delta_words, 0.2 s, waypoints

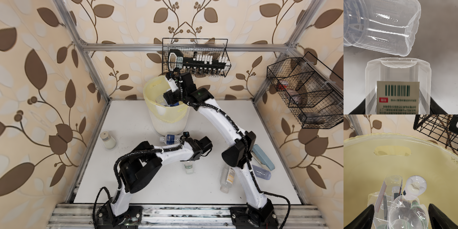R -8 528 582, -45 53 72, 82 -8 57, 74. L 79 772 341, -7 91 40, 99 2 12, 53. Camera 802, 0 77 63, 100 0 0

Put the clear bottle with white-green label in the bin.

R down 2 near 1 tipright 1 open 1 L left 12 up 54 near 3 tipaway 1 tipright 2 close 25
